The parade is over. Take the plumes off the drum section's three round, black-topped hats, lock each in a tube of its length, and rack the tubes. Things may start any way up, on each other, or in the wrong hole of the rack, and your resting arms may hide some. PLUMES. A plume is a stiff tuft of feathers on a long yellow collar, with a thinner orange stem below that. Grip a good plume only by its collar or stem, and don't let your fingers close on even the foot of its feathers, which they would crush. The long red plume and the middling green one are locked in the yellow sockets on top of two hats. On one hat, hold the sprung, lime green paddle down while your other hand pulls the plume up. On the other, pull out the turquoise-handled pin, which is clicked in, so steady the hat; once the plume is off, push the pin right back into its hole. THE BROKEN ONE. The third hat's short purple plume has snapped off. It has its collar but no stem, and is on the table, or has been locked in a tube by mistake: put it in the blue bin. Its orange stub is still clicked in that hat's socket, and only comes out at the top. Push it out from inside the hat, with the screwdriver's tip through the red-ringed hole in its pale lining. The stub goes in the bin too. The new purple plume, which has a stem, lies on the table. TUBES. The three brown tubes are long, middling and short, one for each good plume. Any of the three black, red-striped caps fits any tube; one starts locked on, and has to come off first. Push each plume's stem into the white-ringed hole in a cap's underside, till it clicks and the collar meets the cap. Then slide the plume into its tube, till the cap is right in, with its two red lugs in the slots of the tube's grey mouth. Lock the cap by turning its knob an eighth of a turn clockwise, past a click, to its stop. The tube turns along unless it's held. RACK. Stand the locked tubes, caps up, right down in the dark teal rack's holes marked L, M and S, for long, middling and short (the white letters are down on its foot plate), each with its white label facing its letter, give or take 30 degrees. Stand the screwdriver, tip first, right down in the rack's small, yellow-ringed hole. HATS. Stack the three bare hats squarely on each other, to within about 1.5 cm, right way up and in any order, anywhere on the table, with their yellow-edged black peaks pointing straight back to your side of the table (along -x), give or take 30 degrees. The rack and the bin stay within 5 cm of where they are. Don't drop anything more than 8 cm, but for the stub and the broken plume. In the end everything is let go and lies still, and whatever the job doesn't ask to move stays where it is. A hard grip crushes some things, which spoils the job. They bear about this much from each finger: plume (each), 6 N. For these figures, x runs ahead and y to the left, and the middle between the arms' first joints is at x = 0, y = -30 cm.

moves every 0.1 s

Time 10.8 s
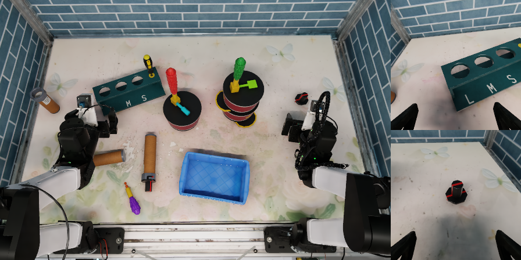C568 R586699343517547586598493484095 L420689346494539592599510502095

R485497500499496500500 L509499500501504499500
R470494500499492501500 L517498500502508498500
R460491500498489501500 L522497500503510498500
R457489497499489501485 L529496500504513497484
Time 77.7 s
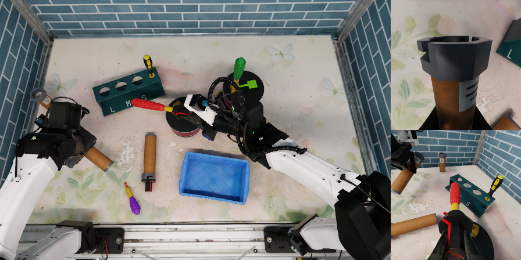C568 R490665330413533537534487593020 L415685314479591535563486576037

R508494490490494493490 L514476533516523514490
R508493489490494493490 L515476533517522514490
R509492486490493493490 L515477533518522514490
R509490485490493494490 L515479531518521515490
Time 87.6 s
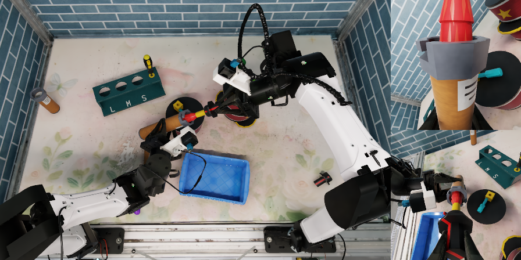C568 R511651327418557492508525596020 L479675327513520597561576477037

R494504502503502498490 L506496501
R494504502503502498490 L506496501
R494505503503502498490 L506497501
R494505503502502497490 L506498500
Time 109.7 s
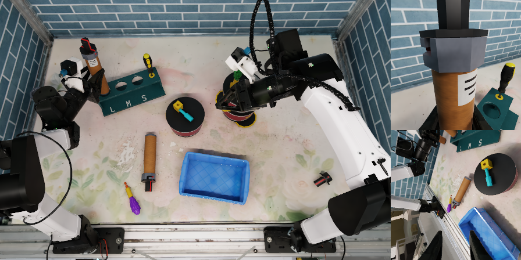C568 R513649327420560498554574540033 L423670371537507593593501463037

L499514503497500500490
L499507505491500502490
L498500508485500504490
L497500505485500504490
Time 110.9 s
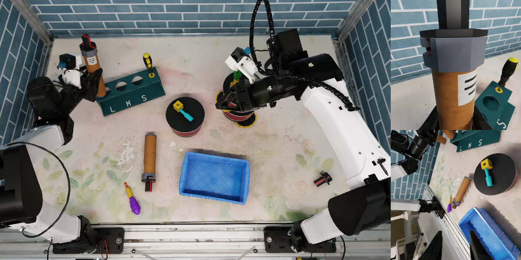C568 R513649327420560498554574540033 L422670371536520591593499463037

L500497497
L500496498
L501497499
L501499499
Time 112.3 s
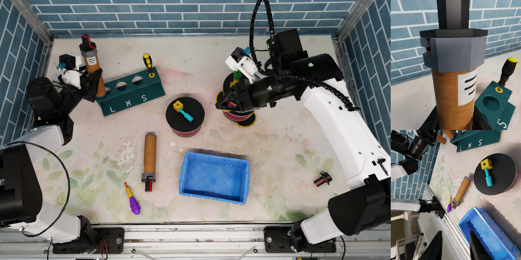C568 R513649327420560498554574540033 L422670371537520591593500462037

L503506512502499499490
L503505512503499499490
L501506509504499498490
L500507506505498497490
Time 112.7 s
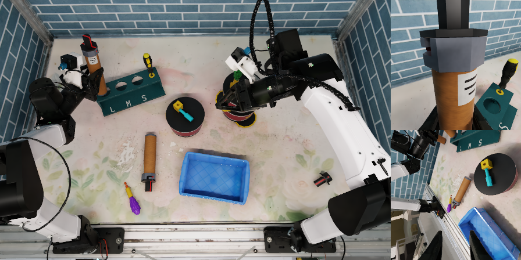C568 R513649327420560498554574540033 L423670372538516591592501462037

L499510503506498497490
L498512500506498496490
L498514500505499496490
L499515501502499497490
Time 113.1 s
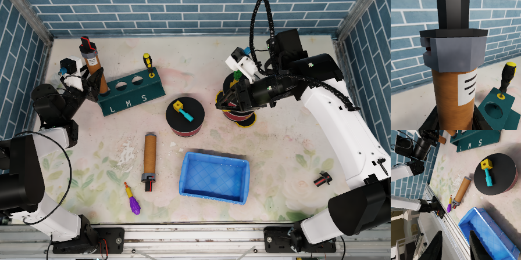C568 R513649327420560498554574540033 L423669372538507592592503462037

L500515501499499497490
L500516501497499497490
L500516501496499497490
L500516502496499497490
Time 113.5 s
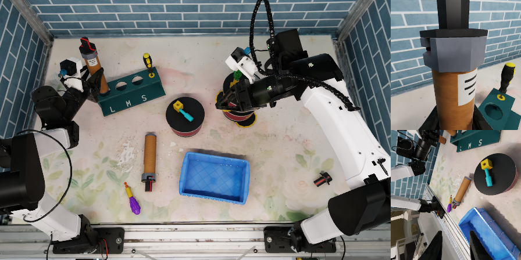C568 R513649327420560498554574540033 L423669371538506592592503462037

L500516502496499498490
L500515502496499498490
L500515501495499498490
L499515501495499499490
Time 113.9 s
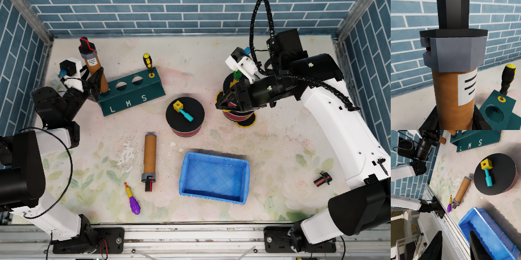C568 R513649327420560498554574540033 L423669372538503592592503462037

L498515500494499499490
L499515500494499499490
L504508500488499501490
L508500500482499504490
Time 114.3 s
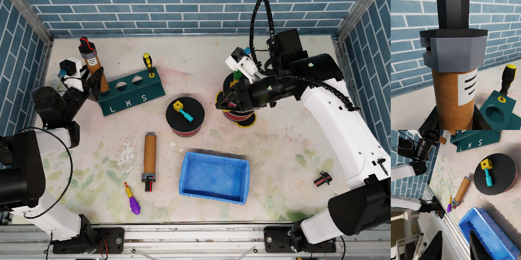C568 R513649327420560498554574540033 L423669372537506593593502463037

L505498497483499504490
L503500492488500503490
L500496490496500502490
L499489489
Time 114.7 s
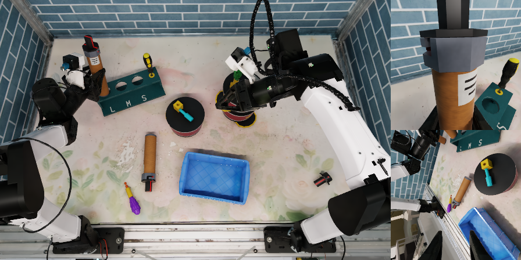C568 R513649327420560498554574540033 L424671372536519591593499464037

L499490490
L501490492
L502491494
L502491494
L502491494
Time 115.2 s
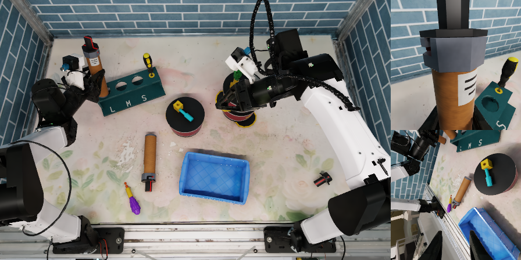C568 R513649327420560498554574540033 L423671371535519591593499464037

L502490494
L502491495
L503492497502502500490
L503492499503502500490
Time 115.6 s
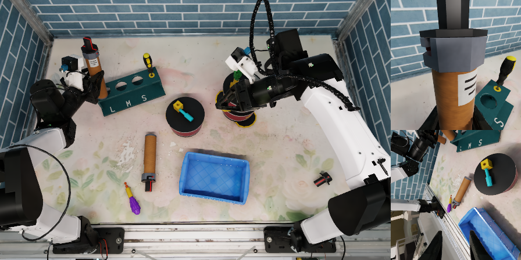C568 R513649327420560498554574540033 L423671369535521591593499464037

L503492500503502500490
L503492500503502500490
L503492500503502500490
L502493500503502500490
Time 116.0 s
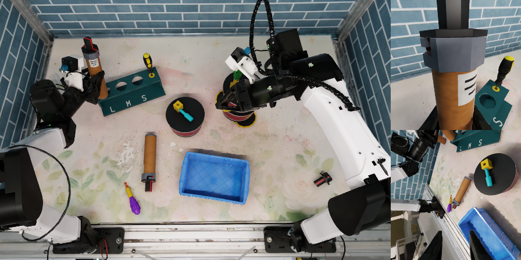C568 R513649327420560498554574540033 L424670369536520591593499463037

L501493501503501501490
L500494501
L500494502
L499494502
L499494502
L498494502
L498494502
L498494502
L499494502
L499494502
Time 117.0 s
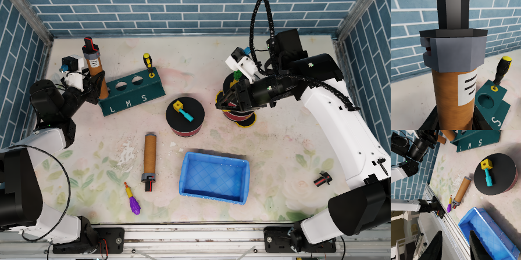C568 R513649327420560498554574540033 L424670369537520591593499462037

L499495502
L499496502
L499496501
L499497501
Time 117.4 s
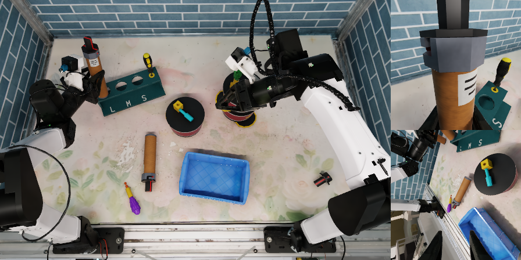C568 R513649327420560498554574540033 L424669369537519591593500462037

L498498501
L499498501
L499500504
L500501507
L500503509
L500505512
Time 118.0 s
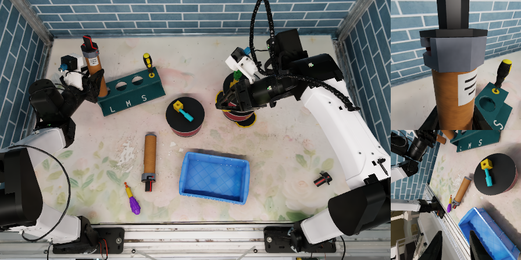C568 R513649327420560498554574540033 L424668370537517591593501462037

L501508512
L502513511
L503514509
L503512509499500498490
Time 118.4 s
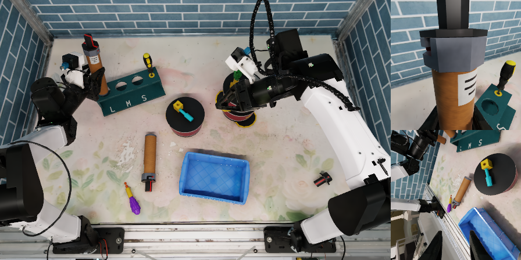C568 R513649327420560498554574540033 L424669372537517591593501463037

L502511506501500498490
L500511503503500497490
L500512500504500496490
L500516496504500495490
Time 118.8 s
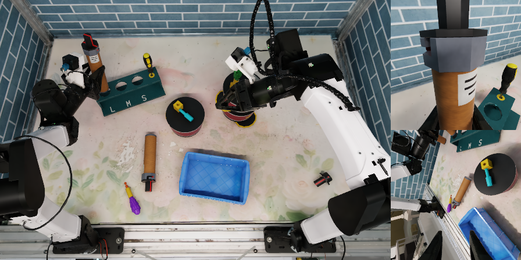C568 R513649327420560498554574540033 L424669372536511592593503463037

L500519495503500495490
L500517496501501496490
L501515498499501497490
L502515498497501497490
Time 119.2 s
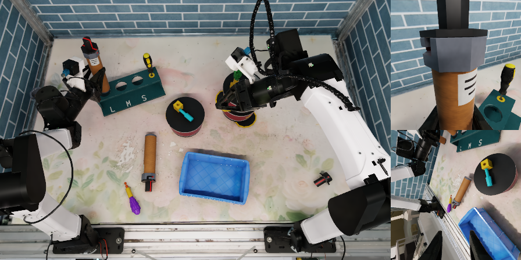C568 R513649327420560498554574540033 L424669372536505593593504463037

L501516498496501497490
L501519498495501497490
L501520498494501497490
L501518499495501498490
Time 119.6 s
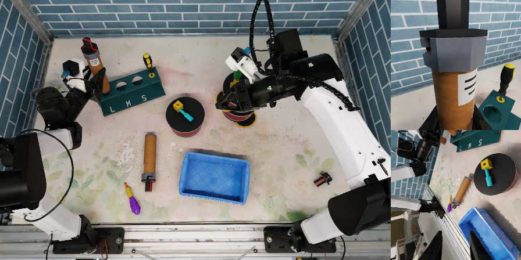C568 R513649327420560498554574540033 L424669372537504593593503463037

L501515499495501498490
L501515499494501498490
L501515498494501499490
L501515498494500499490
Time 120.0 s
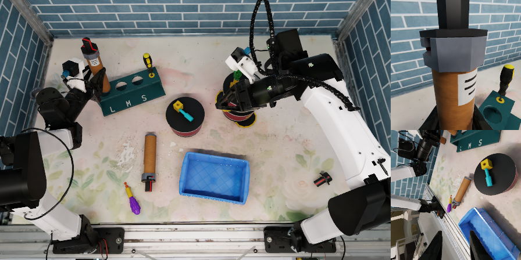C568 R513649327420560498554574540033 L425669372537503593593503463037

L501515498494500499490
L501514498494500499490
L501514499494500499490
L500514499494500499490
L500507501488500501490
L499499503482500503490
L498498500484500503490
L497499495489500503490
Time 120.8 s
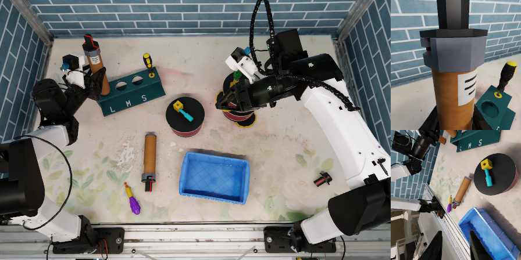C568 R513649327420560498554574540033 L424671372537516591593498463037

L496494493497500503490
L497489492
L498489493
L498489494
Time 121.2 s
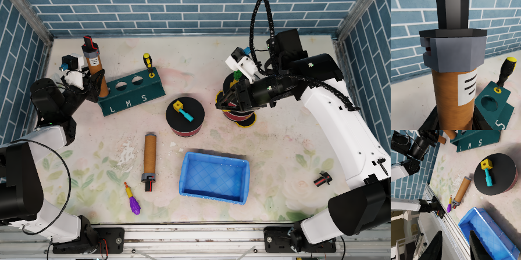C568 R513649327420560498554574540033 L423671371537519591593498462037

L499490496
L499490496
L499490496
L499490496
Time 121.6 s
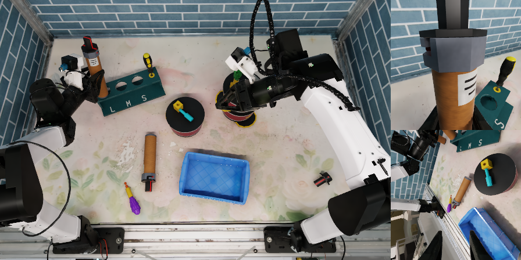C568 R513649327420560498554574540033 L423671370537520591593498462037

L499491498
L500491500503500501490
L500491501503500501490
L500491501503500501490
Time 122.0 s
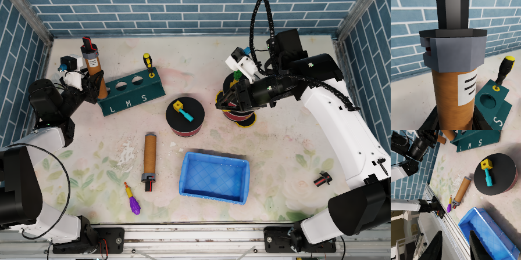C568 R513649327420560498554574540033 L423671369537521591593498463037

L500491501503500501490
L500492502504500501490
L500492502504500501490
L500492502504500501490
L500492502504500501490
L500492502504500501490
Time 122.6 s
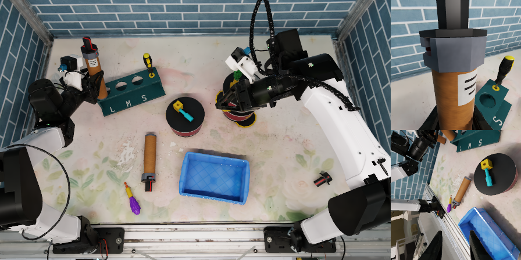C568 R513649327420560498554574540033 L423671369537521590593498462037

L500492502504500501490
L500492502503500501490
L500492502503500501490
L500493502503500501490
L500493502503500501490
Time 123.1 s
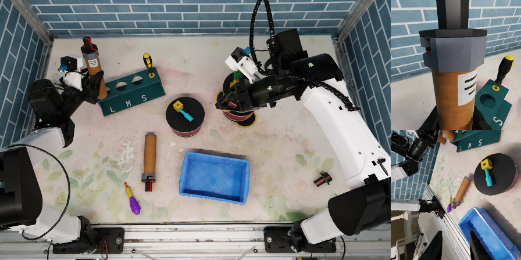C568 R513649327420560498554574540033 L423670369537520591593499462037

L499493502
L499494502
L499495502
L500496501
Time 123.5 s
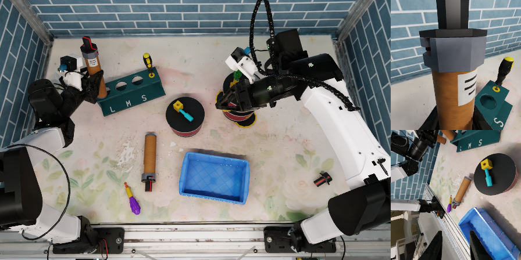C568 R513649327420560498554574540033 L423670369537519591593500462037

L500496501
L501497504
L501498507501501500490
L501500510
L502503511
L503510510
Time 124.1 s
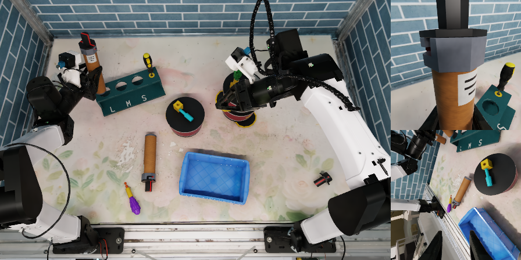C568 R513649327420560498554574540033 L423667371537517591593501462037

L503514509
L503513508499500499490
L503510508
L501509505502499498490
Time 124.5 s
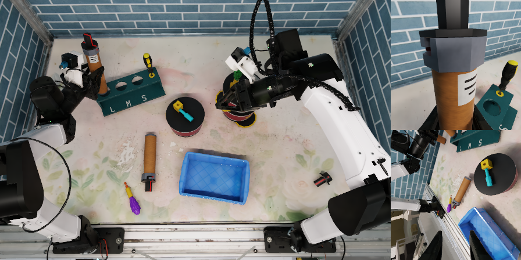C568 R513649327420560498554574540033 L423669373538516591592502462037

L500510502503499497490
L499512499504499496490
L499517495503499496490
L498519494502500495490
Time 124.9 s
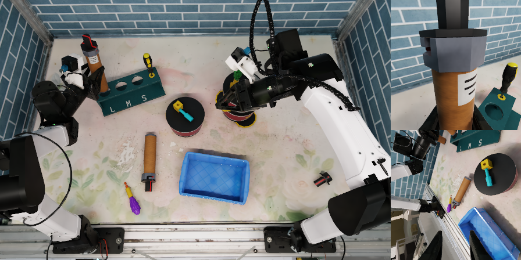C568 R513649327420560498554574540033 L424669372538509592592503462037

L499516496501500496490
L500514497499500496490
L499515498497500497490
L499515498496500497490
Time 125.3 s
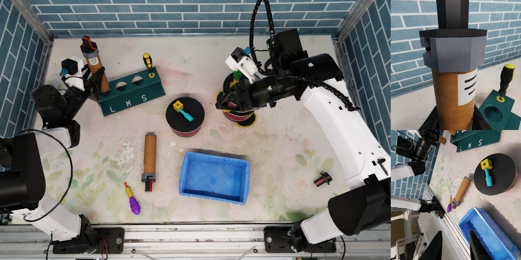C568 R513649327420560498554574540033 L424669372539505592592504461037

L499517498495500497490
L499518499495499497490
L499517499495499498490
L498514499495499499490
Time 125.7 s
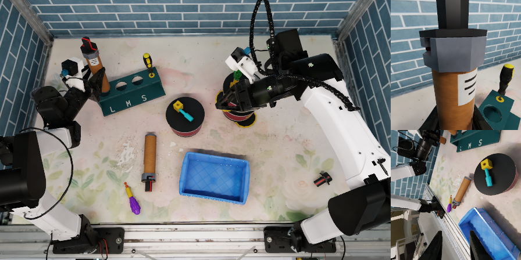C568 R513649327420560498554574540033 L424669372539504592592503461037

L498514499495499499490
L499514499495499499490
L499514499495499499490
L499514499495499499490
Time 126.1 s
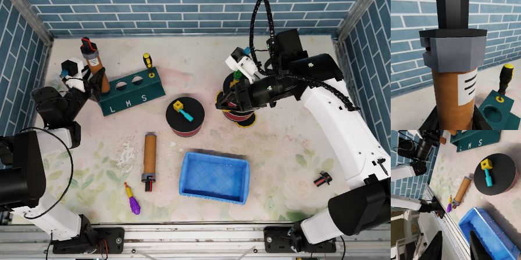C568 R513649327420560498554574540033 L424669372539504592592503461037

L499514499495499499490
L499513499495499499490
L499513500494499499490
L499513500494500499490
L500508499491500500490
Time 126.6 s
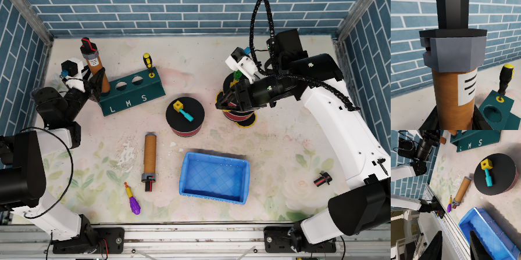C568 R513649327420560498554574540033 L424669372539503592592503461037

L500503500488500500490
L500500499486500502490
L500499498486500504490
L500502496490500504490
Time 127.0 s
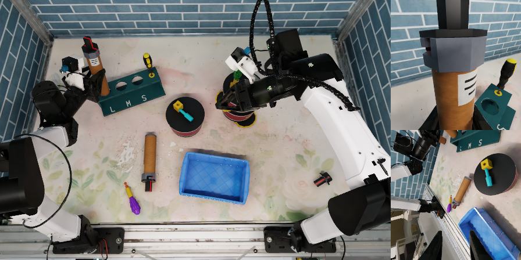C568 R513649327420560498554574540033 L424671372538516591592498462037

L500496497497500504490
L500496497
L500498498
L500498498
L500498499
L500498499
L500498499
L500498499
L500498499
L500498499
L501498499
L501498499
L501498499
L502499501
L503500503499501503490
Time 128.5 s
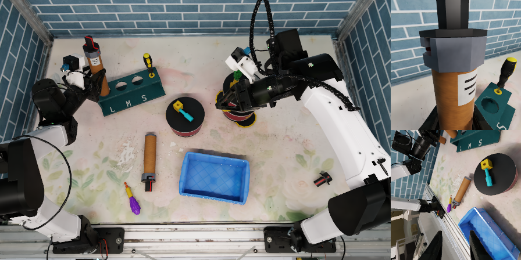C568 R513649327420560498554574540033 L424671372538517591592499461037

L503500504500501502490
L502501504501500501490
L501501503504500500490
L499503501505500499490
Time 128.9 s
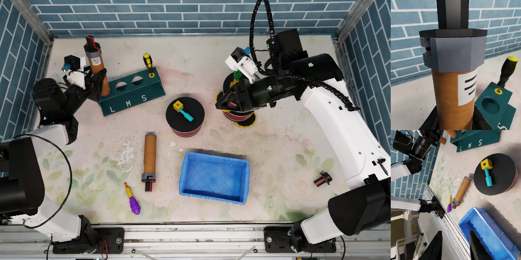C568 R513649327420560498554574540033 L424673372539517591592499461037

L498502498508500498490
L498500496510500497490
L498500497509500497490
L498500499506500498490
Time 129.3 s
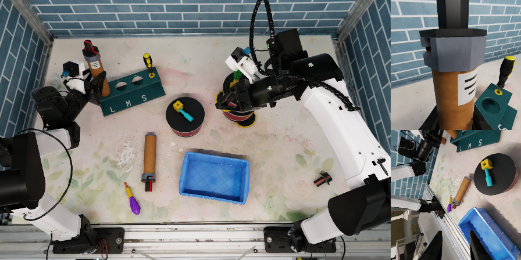C568 R513649327420560498554574540033 L424673371539509592592500461037

L500500501503500499490
L500500502
L501498502
L501498502
L501498502
L501498502
L501498502
L499500498505500499490
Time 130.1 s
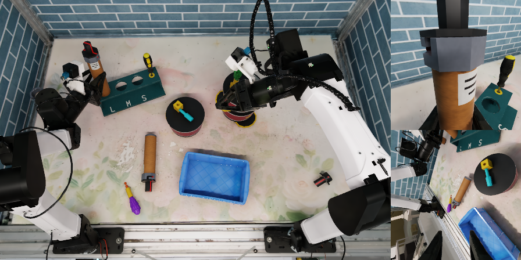C568 R513649327420560498554574540033 L424674371539509592592500461037

L498502493508500499490
L498506492509500498490
L498501493512500498490
L499492495513501498490
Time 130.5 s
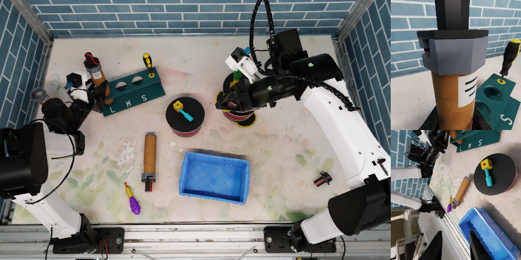C568 R513649327420560498554574540033 L422682368537508593593498463037

L500487497513502499490
L501490498510502500490
L501493499508502500490
L501495500507502500490
